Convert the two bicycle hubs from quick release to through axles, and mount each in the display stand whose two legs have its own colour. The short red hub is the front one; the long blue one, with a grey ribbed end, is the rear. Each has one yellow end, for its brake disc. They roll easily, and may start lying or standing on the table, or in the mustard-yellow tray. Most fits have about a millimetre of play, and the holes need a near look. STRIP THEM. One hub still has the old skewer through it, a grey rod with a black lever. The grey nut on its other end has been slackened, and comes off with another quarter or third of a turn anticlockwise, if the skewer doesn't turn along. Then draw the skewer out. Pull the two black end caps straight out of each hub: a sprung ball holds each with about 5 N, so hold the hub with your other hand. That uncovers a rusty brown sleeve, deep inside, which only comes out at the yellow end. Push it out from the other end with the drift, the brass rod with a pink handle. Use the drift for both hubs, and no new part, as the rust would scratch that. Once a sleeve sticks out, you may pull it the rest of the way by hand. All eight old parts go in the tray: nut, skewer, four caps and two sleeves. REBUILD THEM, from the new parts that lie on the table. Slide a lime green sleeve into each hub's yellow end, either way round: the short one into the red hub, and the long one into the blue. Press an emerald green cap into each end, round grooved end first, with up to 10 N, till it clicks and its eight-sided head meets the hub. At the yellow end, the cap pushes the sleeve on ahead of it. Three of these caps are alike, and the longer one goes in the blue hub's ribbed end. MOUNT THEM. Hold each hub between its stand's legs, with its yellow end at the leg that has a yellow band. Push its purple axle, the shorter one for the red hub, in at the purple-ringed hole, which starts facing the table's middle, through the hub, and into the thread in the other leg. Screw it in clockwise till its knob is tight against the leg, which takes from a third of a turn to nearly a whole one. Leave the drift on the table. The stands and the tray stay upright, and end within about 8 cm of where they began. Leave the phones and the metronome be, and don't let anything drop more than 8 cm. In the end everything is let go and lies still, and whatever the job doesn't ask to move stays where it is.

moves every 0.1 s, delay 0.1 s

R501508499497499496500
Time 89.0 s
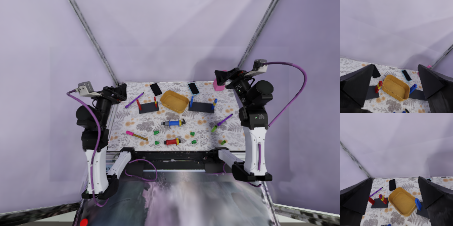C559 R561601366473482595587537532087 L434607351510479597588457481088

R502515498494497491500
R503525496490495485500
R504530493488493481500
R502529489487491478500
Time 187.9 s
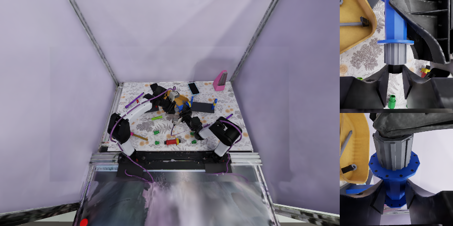C559 R519695380449499586502400499034 L502697367572568514544471415026

L499500499499500500475
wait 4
L496500498
L492500497
L488500494
L484500490
L480501488
L477502486
R503501502 L476502487
R507502504 L474503488
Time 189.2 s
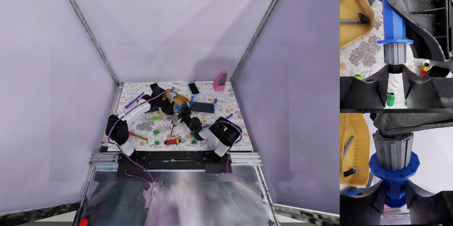C559 R517695378445498584502400499034 L500696365573567514544470415026

R508502505500504499490 L473503488
R507502504500503499490 L474503488
R502502501 L477504487
R497502498 L478506485
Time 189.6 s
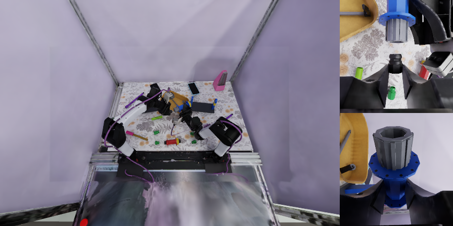C559 R520694380449498586502400499034 L494695364572567516545471416026

R496502498 L479503499500499504490
R496502498 L480500513501496507490
R496502498 L485499530502493510490
R497502498 L489498543504490512490
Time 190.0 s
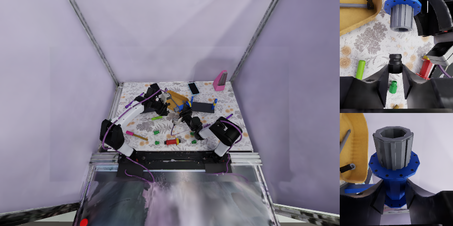C559 R520694380449498586502400498034 L489695364570569517548472417026

R497502499 L490504549503489513490
R497502499 L488514548502488514490
R497501499 L488516548501487515490
R498501499 L488517548502487515490
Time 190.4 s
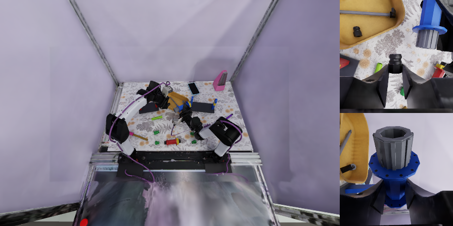C559 R520695380449498586501400499034 L488693379561574527557482420026

L490519548502487514490
L490522546502487514490
L490524545502487513490
L490528544502487513490
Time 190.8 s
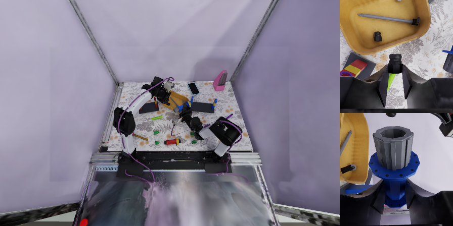C559 R519695379448498586501400499034 L488698393549580535567491426026

L491530543502487512490
L491531541502487512490
L492535538502488511490
L492537534502490510490
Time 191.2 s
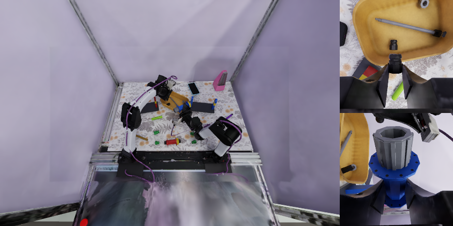C559 R519695380448498586501400499034 L488706405537583542574500433026

L493536530502491509490
L495525524503493506490
L496521520504495504490
L497517515504496502490
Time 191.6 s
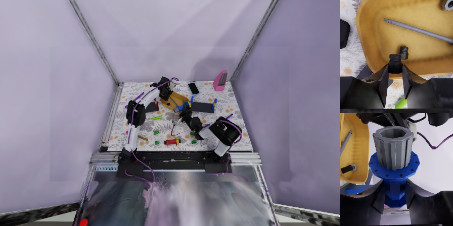C559 R519695379448498586501400499034 L487717411528586542578505438026

L498518514504497501490
L497523511502497502490
L496526507501497503490
L494529503499497503490
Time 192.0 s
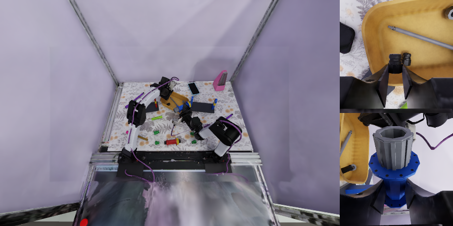C559 R519695379448498586501400499034 L488717415528584547579507439026

L494528501499498503490
L495526501499498503490
L495526501499498502490
L495527501499498503490
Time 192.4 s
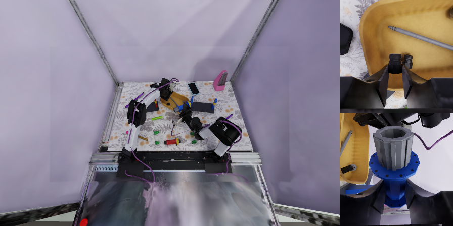C559 R519695379448498586501400499034 L487720415527584547579508440026

L495526500498498503490
L495523500498499503490
L495520500498499502490
L495517499
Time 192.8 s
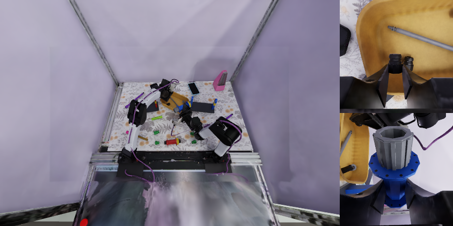C559 R519695379448498586501400499034 L487723416527584547580508440026

L495516499
L494516499499498503514
L494515499498499503512
L496511500499499502511
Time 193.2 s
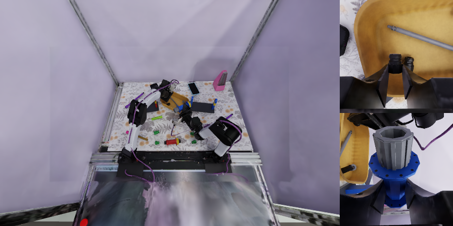C559 R519695379448498586501400499034 L487726415526585547580509440037

L497506500
L498501500
L498498501
L499497501
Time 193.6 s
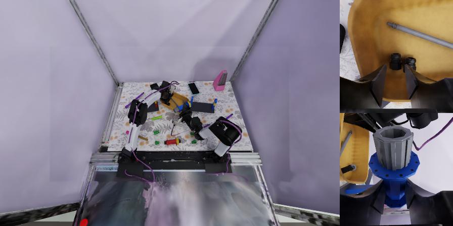C559 R519695379448498586501400499034 L486728415525585546580509440038

L499497501
L499497501
L499497501
L499497500
L500497500
L501497500
L501497500
L501497500
L501497500
L501497500
L501498500
L501498500
L501498500
L501498500
L501498500
L501498500
L501498500
L500498500
L501498500
L500498500
L501498500
L500498500
L500498500
L500498500
L500488500
L500478500
L500463500
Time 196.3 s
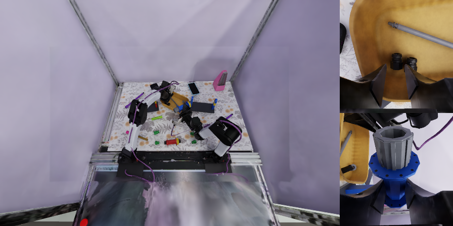C559 R519695379448498586501400499034 L486728415524586545580509441038

L501450501
L499440495501502500509
L496436487499503501509
L490439468497509505507
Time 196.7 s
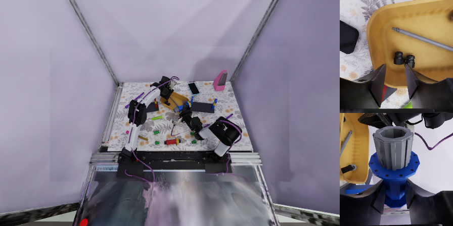C559 R519695379448498586501400499034 L487715417525584547580509441043

L485443454495515508500
L480459444494519510500
L479472444493521510500
L483487449493521509500
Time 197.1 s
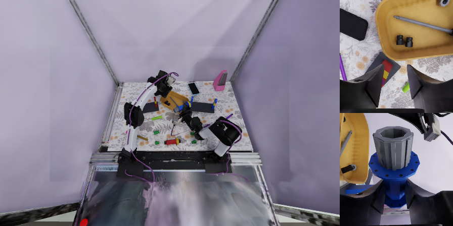C559 R519695379448498586501400499034 L482697408525586545574513434046

L482502450491521510500
L481510451491522510500
L481512454491520509500
L480509455493521508500
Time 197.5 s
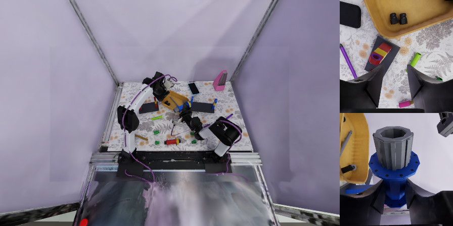C559 R519695379448498586501400499034 L475694395524590536560516422046

L478507457494521507500
L478510459494520507500
L476512459494520507500
L475515460493520508500
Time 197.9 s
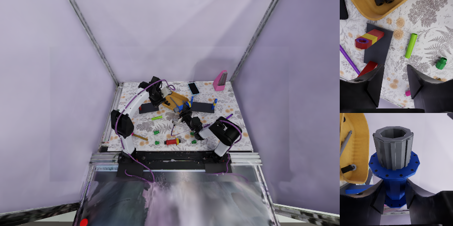C559 R519695379448498586501400499034 L469694383523593529544517412046

L473518461493520508500
L470518462493519508500
L468520462492519507500
L467521461492519507500
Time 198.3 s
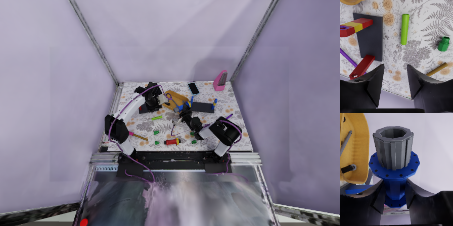C559 R519695379448498586501400499034 L461697372520595523528517405046

L466522461492520507500
L466524461492520508500
L466524462492520508500
L476520471492515506500
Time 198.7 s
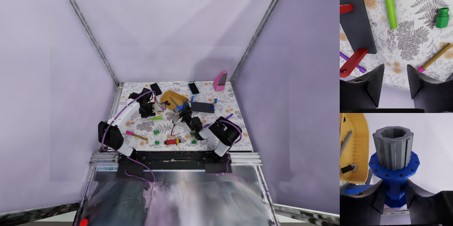C559 R519695379448498586501400499034 L450701362516597517512515402046

L475521473492515506500
L472523472492515506500
L465528466491516508500
L473521473493513506500
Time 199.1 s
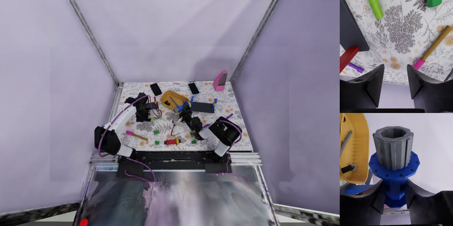C559 R519695379448498586501400499034 L442706355513598512498512401046

L474521475493514506500
L472524474493515506500
L464531469491515508500
L472524476493512506500
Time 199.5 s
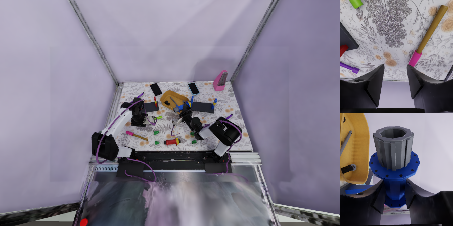C559 R519695379448498586501400499034 L434710348510599508487510401046

L475523480494513506500
L477524482494513505500
L474528479493512505500
L476525480493511505500
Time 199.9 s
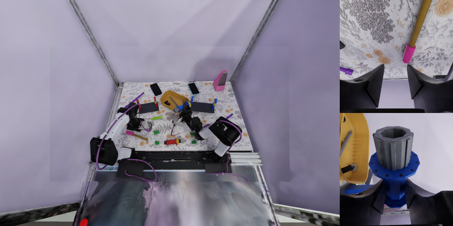C559 R519695379448498586501400499034 L426715343506600506478507403046

L482520485494510504500
L487519487494509503500
L490519488494507502500
L491519488494506502500
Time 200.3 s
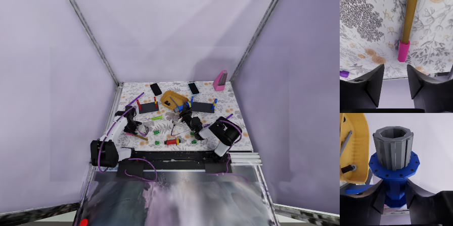C559 R519695379448498586501400499034 L421719341503600505471505404046

L493518488494505502500
L493517488494504502500
L494517488494504501500
L493517487494503501500
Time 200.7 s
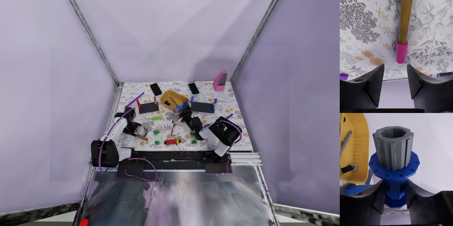C559 R519695379448498586501400499034 L419722340502600504468505405046

L495515487494503501500
L497512488494502501500
L498510489494502501500
L498510489494501500500
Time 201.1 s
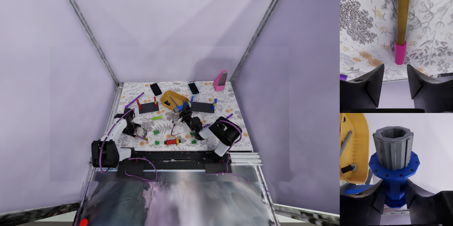C559 R519695379448498586501400499034 L418724340501600505466505406046

L499510488493501500500
L499510487493501500500
L499509488493501500500
L500507491495501500500
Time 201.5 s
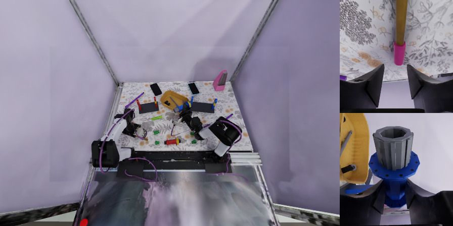C559 R519695379448498586501400499034 L417725339501600504466504406046

L500505494496500500500
L500502495
L500501497
L500500498
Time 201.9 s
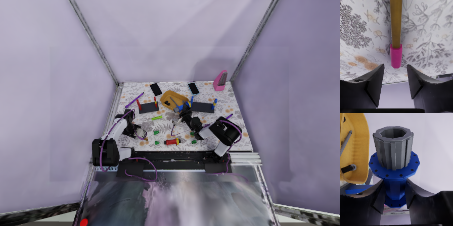C559 R519695379448498586501400499034 L417726338501600501465501406046

hold
hold
hold
hold
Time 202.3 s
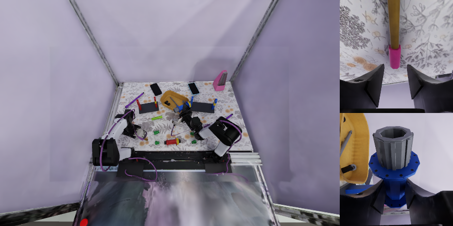C559 R519695379448498586501400499034 L417726337501600499465500406046

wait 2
L501507500
L501514500
L501515500
L502516503
L502514507503501500500
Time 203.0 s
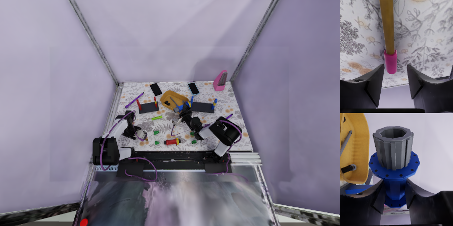C559 R519695379448498586501400499034 L417730335501600497465497406046

L502513508503501500500
L501513507503501500500
L501509507504500500500
L502509507504500500500
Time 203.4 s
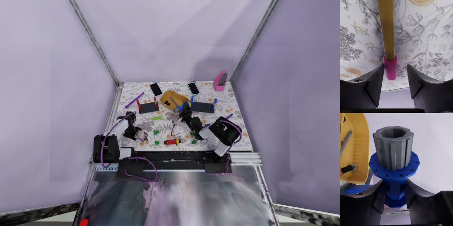C559 R519695379448498586501400499034 L417733335501600496465497406046

L502509507503501500500
L502510507
L501508506
L501505506503500500500
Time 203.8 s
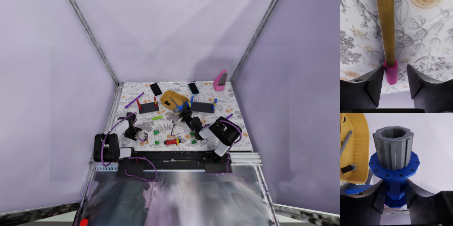C559 R519695379448498586501400499034 L417736335501600496465497406046

L501502506503500500500
L502502505503500500500
L502502504
L502502504
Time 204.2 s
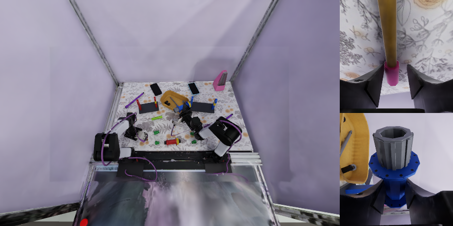C559 R519695379448498586501400499034 L417736336501600497465498406046

L501501503
L500500503
hold
hold
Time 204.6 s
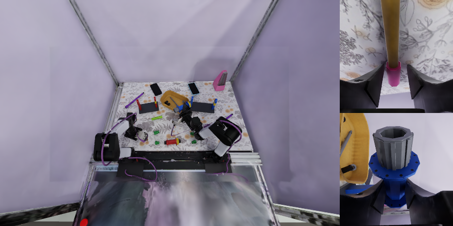C559 R519695379448498586501400499034 L417737337501600499465499406046

hold
hold
L500500499500500500460
L500500499500501500460
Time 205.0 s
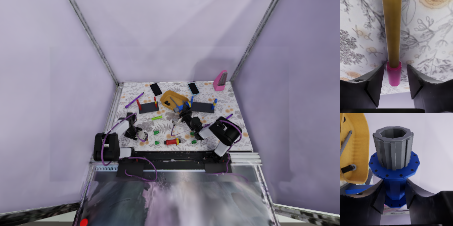C559 R519695379448498586501400499034 L417737337501600499466500406040

L500500499500501500467
L500500499500501500477
L500500499500500500477
L500500499500500500477
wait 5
L501492500
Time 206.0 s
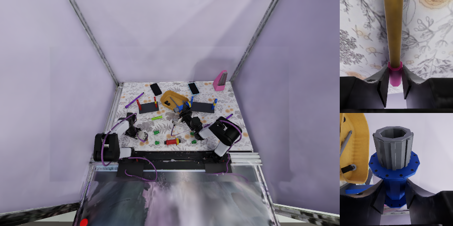C559 R519695379448498586501400499034 L417737337501600500466500406024

L501483500
L511471502501495500490
L521460507503489500490
L534452514505482499490
L539451514505475499490
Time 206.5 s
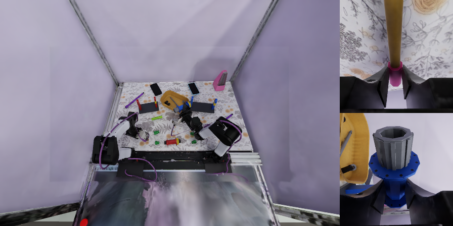C559 R519695379448498586501400499034 L423729338501600501468501405024

L541454511504470499490
L541457508504467499490
L541460508503465499490
L542461509504464499490
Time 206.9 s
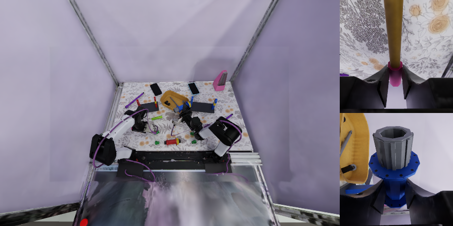C559 R519695379448498586501400499034 L435718341501600506486506401024

L543460512505464499490
L544460513506465499490
L546461514506465499490
L547461514506466499490
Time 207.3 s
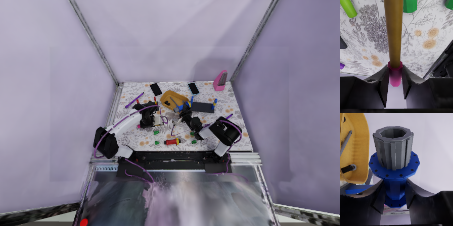C559 R519695379448498586501400499034 L450708344500600509514509401024

L541468514505471499490
L532475512505476499490
L522481510504481499490
L515484508503486500490
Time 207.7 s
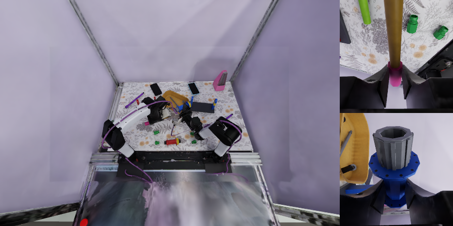C559 R519695379448498586501400499034 L462701347498599512537512408024

L515487510503491499490
L515490511504494499490
L514491511504497499490
L514491512504498499490
